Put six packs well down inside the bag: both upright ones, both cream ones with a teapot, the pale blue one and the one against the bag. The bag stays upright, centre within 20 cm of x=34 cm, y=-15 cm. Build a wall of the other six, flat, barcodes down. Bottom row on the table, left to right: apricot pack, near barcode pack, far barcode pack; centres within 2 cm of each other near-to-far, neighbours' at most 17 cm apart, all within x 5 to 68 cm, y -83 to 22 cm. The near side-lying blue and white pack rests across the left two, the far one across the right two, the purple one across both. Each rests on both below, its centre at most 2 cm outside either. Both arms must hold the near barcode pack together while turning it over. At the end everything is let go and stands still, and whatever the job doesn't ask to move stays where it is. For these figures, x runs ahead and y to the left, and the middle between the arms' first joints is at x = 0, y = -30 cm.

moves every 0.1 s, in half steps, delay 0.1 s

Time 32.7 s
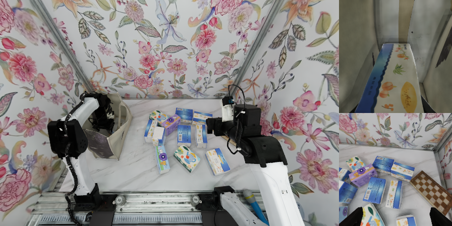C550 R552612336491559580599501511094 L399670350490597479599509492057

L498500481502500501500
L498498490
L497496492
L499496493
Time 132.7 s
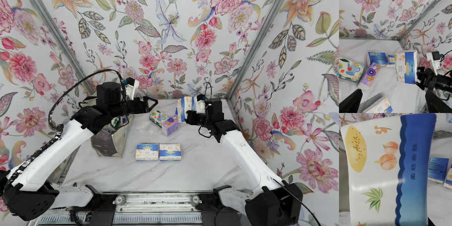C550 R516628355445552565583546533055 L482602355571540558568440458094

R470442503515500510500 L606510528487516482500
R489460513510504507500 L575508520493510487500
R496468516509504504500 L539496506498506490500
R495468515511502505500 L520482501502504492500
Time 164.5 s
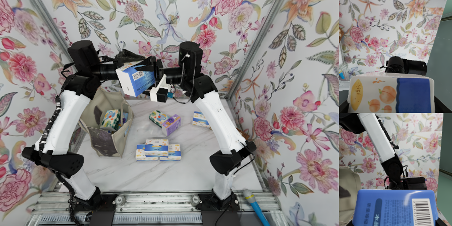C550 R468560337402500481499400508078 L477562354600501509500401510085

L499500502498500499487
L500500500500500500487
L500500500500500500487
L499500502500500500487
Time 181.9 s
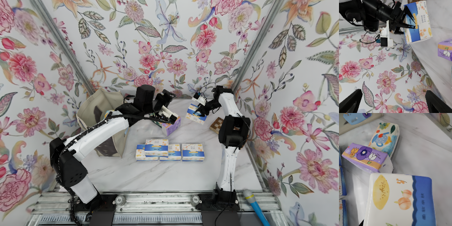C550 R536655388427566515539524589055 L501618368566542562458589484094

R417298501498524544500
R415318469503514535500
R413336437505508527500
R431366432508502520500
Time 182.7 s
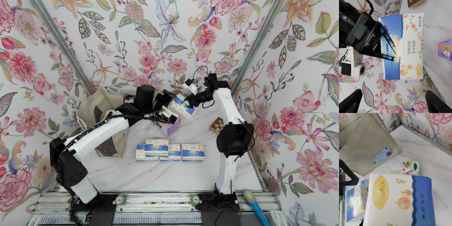C550 R516630379418554516542539582055 L501618368566542562458589484094

R502446496517500506500
R504442497519500507500
R504442497519500507500
R501446494517498506500
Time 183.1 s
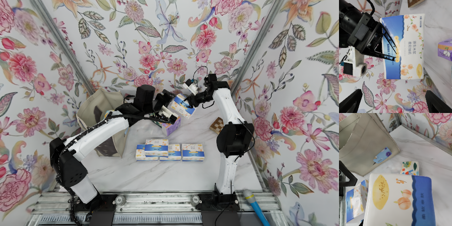C550 R516629379417553517542538582055 L501618368566542562458589484094

R503456495513498504500
R503474499507500504500
R501492503
hold
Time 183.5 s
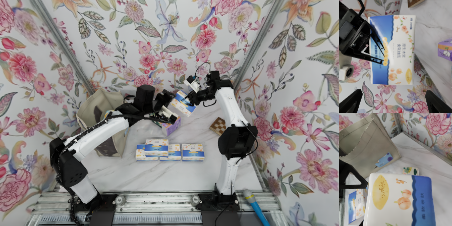C550 R516623378416550520541535584055 L501618368566542562458589484094

hold
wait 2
L502500505
L505500512
L513504522
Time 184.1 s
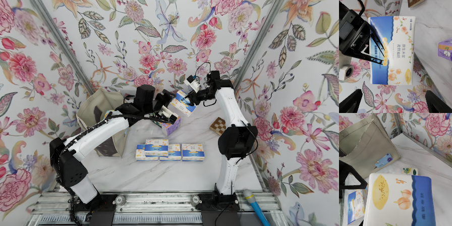C550 R516623379416550520541535584055 L501617368566542562458590484094

L520514528
L518520522
L513520515
L505512507
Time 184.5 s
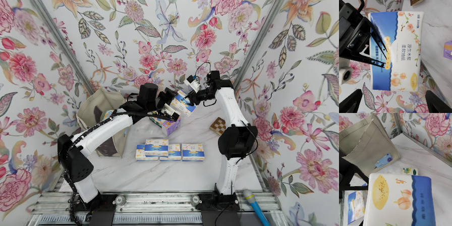C550 R516624379416550520541535584055 L504619372566542562458589484094

L501502503
hold
hold
L505504507
L512508513501500498500
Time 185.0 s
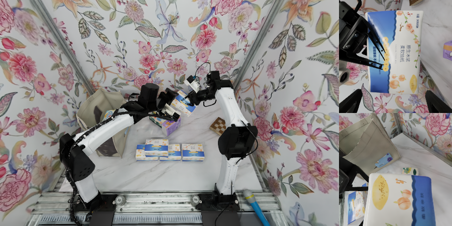C550 R516624379416550520541535584055 L504619372566542562458589484094

L518514518
L522520522
L528518525
L530514526
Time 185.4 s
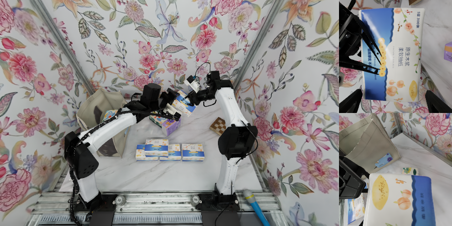C550 R516624379416550520541535584054 L507622375565543562458589483094

L532510525
L532510525
L528508521
L521506517
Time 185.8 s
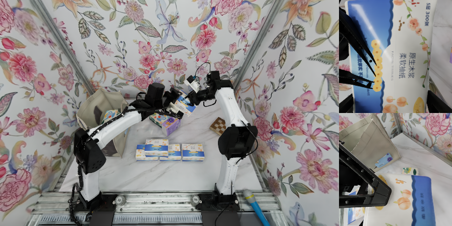C550 R516624379416550520541535584054 L511624380566543562458589483094

L515502510
L511498505
L508498502
L509498500
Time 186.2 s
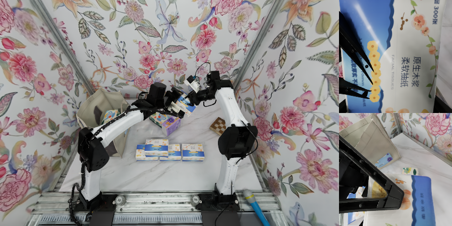C550 R516624379416550520541535584054 L511625381566543562458589483094

L508498502503500499494
L506500501503500499494
L507502499502500501487
L507502499502500501487
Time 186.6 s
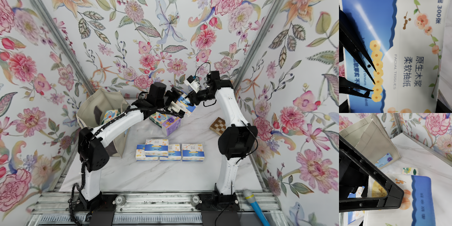C550 R516624379416550520541535584054 L512624381566542563459590483085

L505502498500500500487
L505502498500500500487
L503502499500500500487
L504502497500500500487
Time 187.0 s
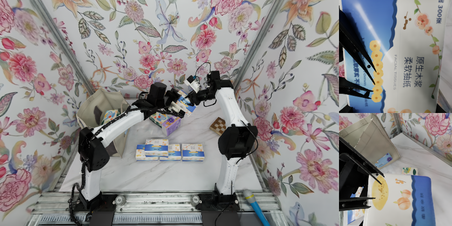C550 R516624379416550520541535584054 L512624381566542563459590484076

L503502499500500500494
L503502499500500500494
L503502499500500500494
L501502498500500500504
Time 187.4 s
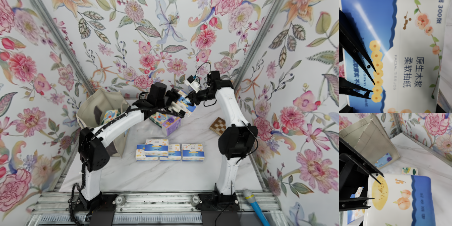C550 R516624379416550521541535584054 L512624381565541563459590484076

hold
hold
R500500500500500500530
R500500500500500500530
R500500500500500500518
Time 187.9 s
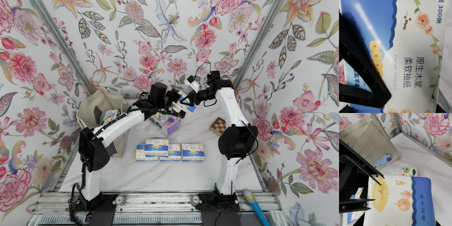C550 R516623379416550521541534584083 L513625381566542563458590484076

L494498504
L491498504
L492496503
R501504498498498499500 L495496502
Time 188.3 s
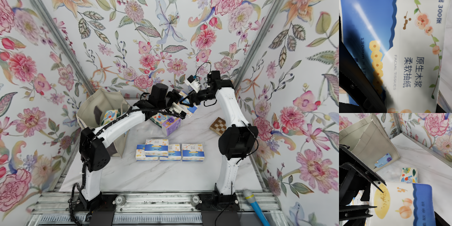C550 R516623379416550521541534584083 L513626380566542562458589483076

R500506496 L497492501
R507504486494496499500 L497490501
R512502477491494500500 L497490501
R535488475492496498500 L496498500496500498500
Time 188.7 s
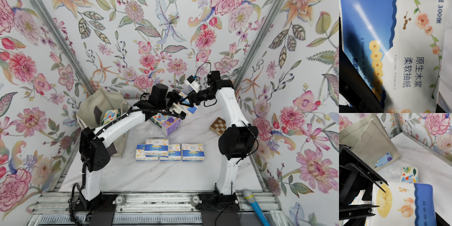C550 R517623377416551519541536584083 L513626380566543562458589483076

R555474480 L493504496492498498500
R581460494504508493500 L490522479474494498500
R592464503506516487500 L486540466457488501500
R593468484504532478500 L487552436436482499500
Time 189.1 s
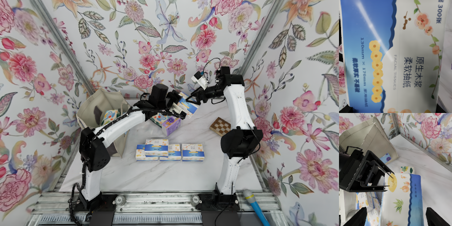C550 R528613376418551527546529584083 L513629379565547560460588475076

R596464465505546467500 L494552410419478496500
R592464436506560461511 L496544391412472497500
R589450424512572457511 L502540376408468497500
R579472423509580460506 L497546367405462502500
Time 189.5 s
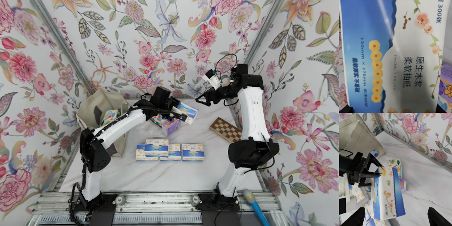C550 R540607365436562545568518571093 L512636367559566547467572440076

R572498435507586463500 L489560365403456507500
R564524443504586473500 L484572362403452516500
R556532445507586481500 L485578360403450521500
R554530440515578492500 L500572370413454522500
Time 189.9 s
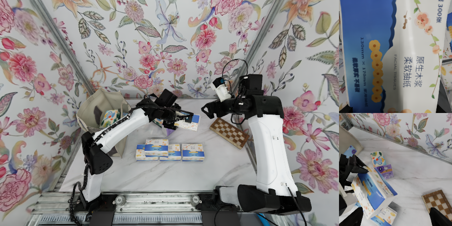C550 R546608347466568565591505542094 L512641350550582527483540410076

R552524432523570498500 L511558378424456518500
R544514453524554501500 L506570398442466518500
R532502476521540502500 L495586411454474517500
R524494510515528501500 L476604437467484517500
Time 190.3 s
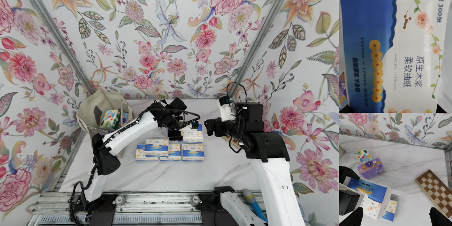C550 R550612332483561577598503520094 L515652335540591508498510401076

R520496523508520497500 L463598457479490512500
R515498528504514496500 L468560475492496503500
R512500526504510497500 L479526483500500496500
R511500523502508496500 L491494491504502491500
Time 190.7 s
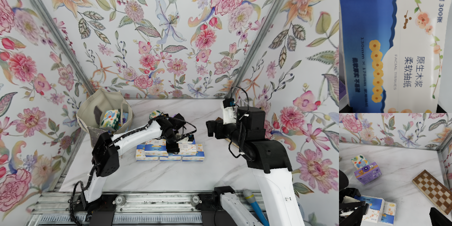C550 R551611333487559579599503514094 L509671329531595500503499400076

R509502522502506496500 L489498490500502496500
R509500518502506496500 L489498490
R506496510 L491496491
R503496504 L489494490
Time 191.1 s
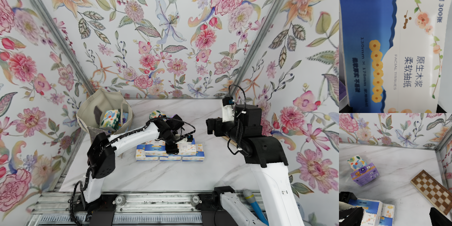C550 R552612335490560580599501511094 L509672329533594501503500400076

L489494490
L489494490
L487494489
L487496489
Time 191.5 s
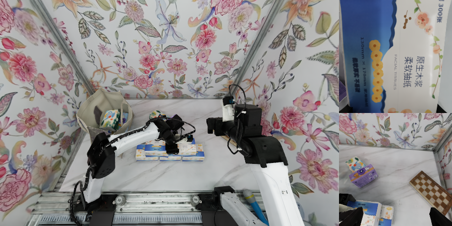C550 R553612336491559580599501511094 L509672329534594501503500400076

L489496490
L490496493
L492496494
L494498495
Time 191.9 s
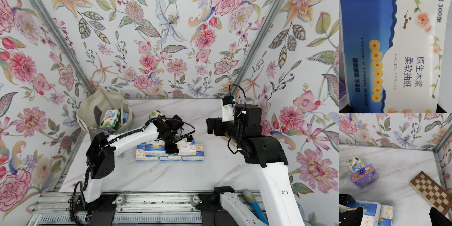C550 R553612336491559580599501511094 L508671328533594500503499400076

L496498496
hold
hold
hold
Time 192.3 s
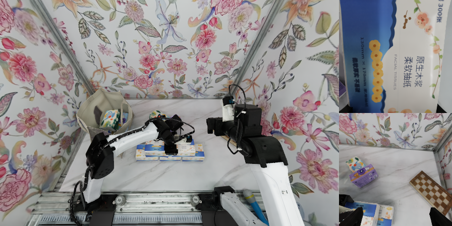C550 R553612336491559580599501511094 L507671327532595499503499400076

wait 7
L496498504
L490498506
L490498506
L493500505
hold
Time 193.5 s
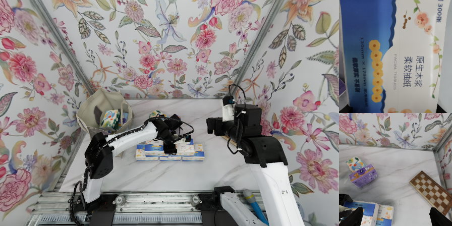C550 R553612336491559580599501511094 L506671328532595499503499400076

hold
hold
hold
L502500501500500500519
L502500501500500500519
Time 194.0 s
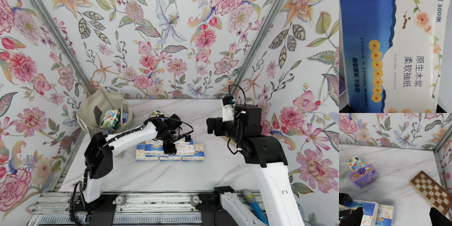C550 R553612336491559580599501511094 L506671328532595499502498400082

L502500501500500500512
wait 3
L498502499
L495502497498500504500
L488494492497500505500
L481484488496500507500
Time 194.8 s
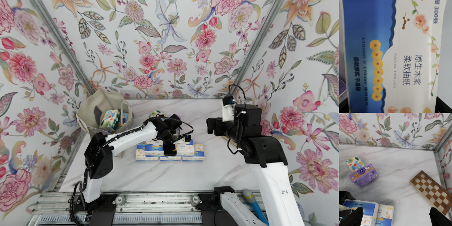C550 R553612336491559580599501511094 L506671328532595499502498400094

L479456489496498507500
L479428492497498505500
L498390526509488491500
L513366555520478479500
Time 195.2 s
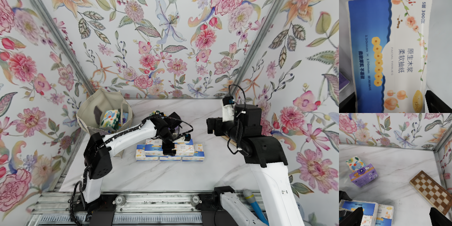C550 R553612336491559580599501511094 L505662328532595499503498400094

L502402595524456470494
L489448622523438467494
L476490638519428462487
L481504649520424456487
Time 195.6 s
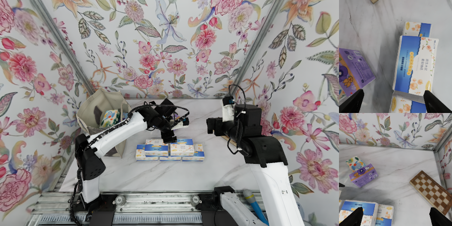C550 R553612336491559580599501511094 L503649343546587519526507404084

L485506642520430450492
L489492635523434445500
L482494616519446449500
L480500604516454454500
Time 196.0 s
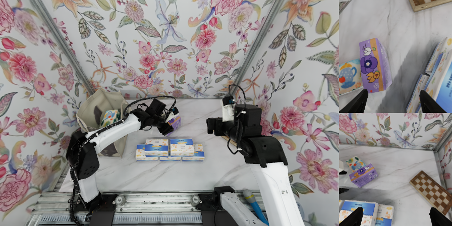C550 R553612336491559580599501511094 L498655360552576539556504417077

L490508578512470468500
L504514551506480479500
L516506530505490485500
L515514519502494492500
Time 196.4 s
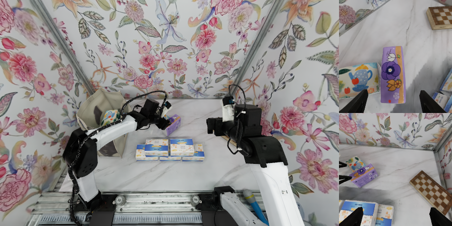C550 R553612336491559580599501511094 L495655369556567549566500425077

L512524513
L510528507
L510528507
L507530508
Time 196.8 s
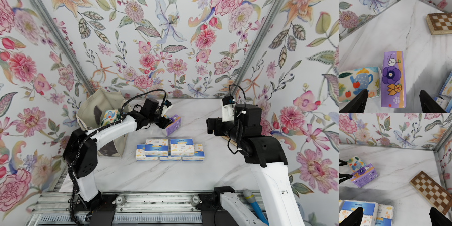C550 R553612336491559580599501511094 L495654370556566550567499426077

L505528507
L504524504
L501514503
hold
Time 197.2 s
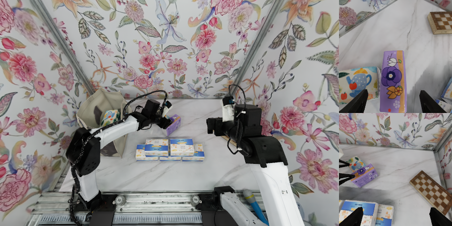C550 R553612336491559580599501511094 L496657371556566550568498426077

hold
hold
hold
hold
hold
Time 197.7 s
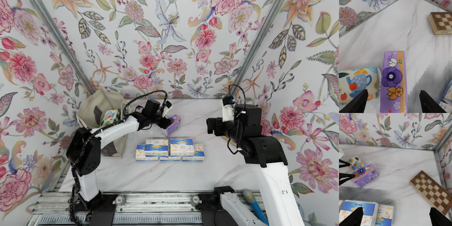C550 R553612336491559580599501511094 L496657371556566550568498427077

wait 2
L508504506504498497500
L516508517509496496500
L526544524506496496500
L534578530
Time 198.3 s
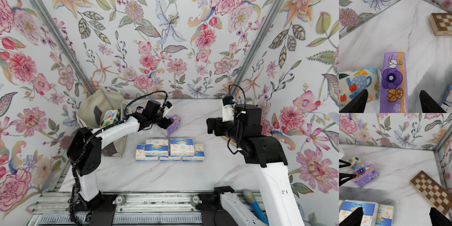C550 R553612336491559580599501511094 L498659372556564552569500427077

L530592529499496502500
L525586526497498501500
L519548521
L517514520504498496500
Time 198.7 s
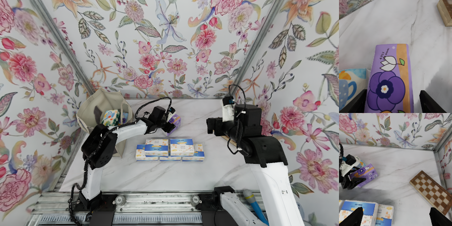C550 R553612336491559580599501511094 L501677374553569549569499428077

L513488518507498495500
L513478515507500495500
L509480513504500496500
L509482513
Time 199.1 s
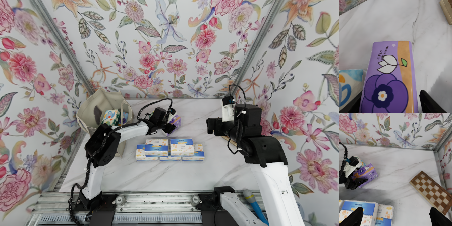C550 R553612336491559580599501511094 L502678375554568550569499428077

L507482513504500497494
L507484513504500497494
L504488509504500497487
L502496505501500498487
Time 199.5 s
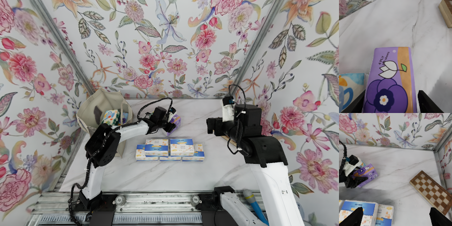C550 R553612336491559580599501511094 L503675376555566551569499428067

L501500503500500500487
L499500502500498500487
L499498502500498500487
L499498502500500500487
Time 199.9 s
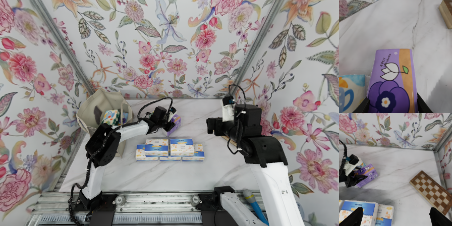C550 R553612336491559580599501511094 L503676377554566552569499428048

L500498500500500500487
L500498500500500500487
L500498500500500500487
L500500500500500500494
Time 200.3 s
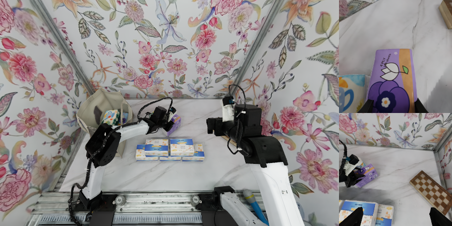C550 R553612336491559580599501511094 L503676377554566552569499428044

L500498500500500500494
L500500500500500500494
L500498500500500500504
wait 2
L495498493496500503500
L491498487490500506500
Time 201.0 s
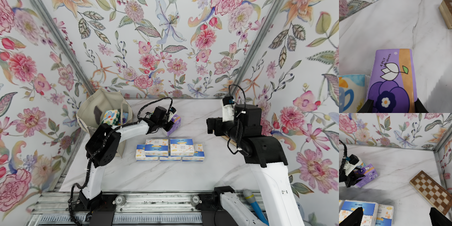C550 R553612336491559580599501511094 L503676377554566552569499428044

L495456497501502507500
L496416507512502508500
L505390494536512518500
L513370478555522525500
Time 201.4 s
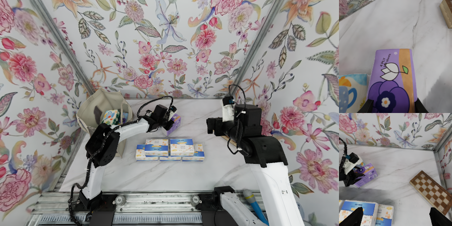C550 R553612336491559580599501511094 L503672378551568552569503428044

L520374445570532535500
L524384425581538540500
L517404417586540543500
L510412422589540542500
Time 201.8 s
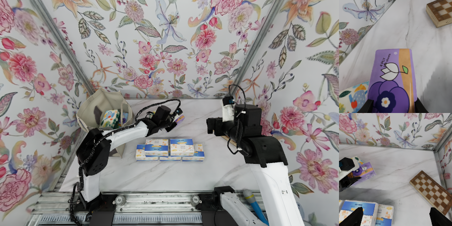C550 R553612336491559580599501511094 L508659365551560562550538422044

L500410428591538537500
L495398430594538531500
L492392427593534524500
L492392422589532518500
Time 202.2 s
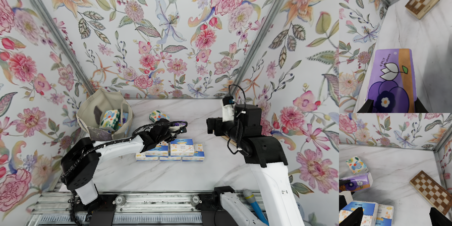C550 R553612336491559580599501511094 L507655351554547569521572434045

R499496502502498501500 L489400419583528512500
R496494503504496502500 L486410415579526508500
R483498521504490502500 L486416417572522504500
R466500537505482503500 L486420417567520500500
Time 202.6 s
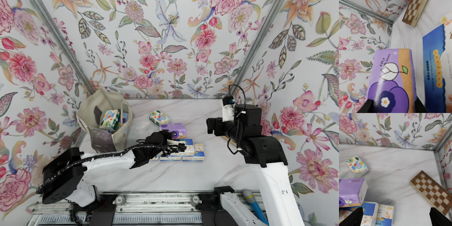C550 R552612336490559580599501511094 L506650337563531572502591459045

R436526571501470503500 L484422420563518495500
R411548594498458504500 L480424423558518491500
R394570610496452503500 L476428428552516486500
R389582615496452503500 L474430431548514484500
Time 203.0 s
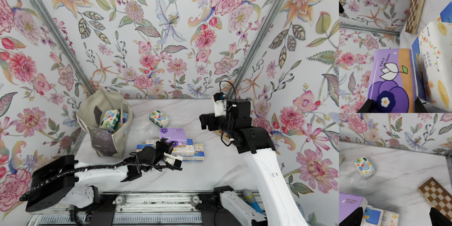C550 R542619348477562575596504526094 L504647324570516569495598481045

R385580610504452504500 L476448441540512482500
R384566608513452506500 L477468453533508483500
R386570604519454507500 L481488471523504485500
R387574600519456507500 L486504484515502487500
